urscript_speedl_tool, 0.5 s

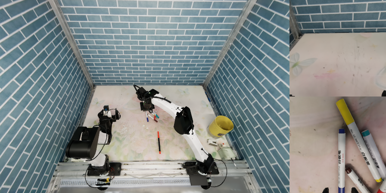R 23 797 530, -6 97 24, 99 2 17, 24. L -257 762 495, -14 19 97, 99 5 13, 90. Camera 877, 1 77 64, 100 -1 0

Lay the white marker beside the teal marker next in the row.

speedl(in_tool([0.000, -0.001, 0.000, 0.00, 0.00, 0.00]), a=5) # right
rq_move(186) # right
speedl(in_tool([0.000, 0.000, 0.000, 0.00, 0.00, 0.00]), a=5) # left
rq_move(0) # left
